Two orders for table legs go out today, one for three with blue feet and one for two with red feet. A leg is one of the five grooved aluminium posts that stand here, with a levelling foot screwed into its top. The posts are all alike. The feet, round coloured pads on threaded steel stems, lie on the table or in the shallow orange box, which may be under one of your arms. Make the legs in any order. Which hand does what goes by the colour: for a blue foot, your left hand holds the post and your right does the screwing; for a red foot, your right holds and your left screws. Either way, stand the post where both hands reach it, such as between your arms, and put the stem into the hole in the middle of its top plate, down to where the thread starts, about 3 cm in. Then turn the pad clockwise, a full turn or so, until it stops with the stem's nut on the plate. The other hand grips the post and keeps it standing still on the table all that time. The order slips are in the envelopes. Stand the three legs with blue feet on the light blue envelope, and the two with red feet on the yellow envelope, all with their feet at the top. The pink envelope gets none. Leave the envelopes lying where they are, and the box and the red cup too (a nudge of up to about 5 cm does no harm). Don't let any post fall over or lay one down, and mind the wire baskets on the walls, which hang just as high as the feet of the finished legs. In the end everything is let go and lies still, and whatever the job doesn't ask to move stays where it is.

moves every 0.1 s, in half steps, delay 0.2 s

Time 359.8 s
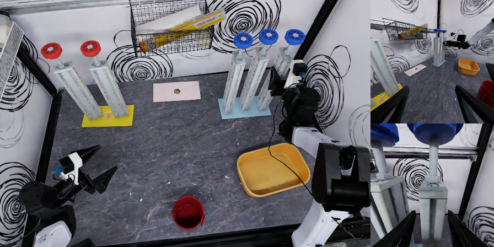C560 R583653396490490599600498510059 L443660313571498570570500429089

R501538502483500501500
R503532476486500502500
R506524448490500501500
R510514421
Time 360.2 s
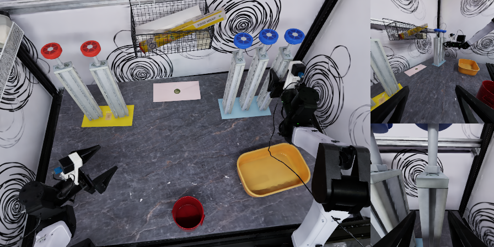C560 R583657396490496599600499510059 L443660313571498570570500429089

R513494410
R514478426507502499500
R512474430510500499500
R508480435510500499500
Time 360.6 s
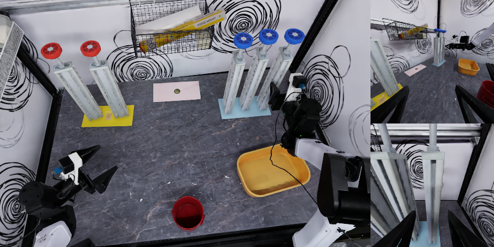C560 R584662385490503599600500510059 L443660313571498570570500429089

R508486438507500499500
R507484450507500499500
R506482458507500499500
R506486464507500499500
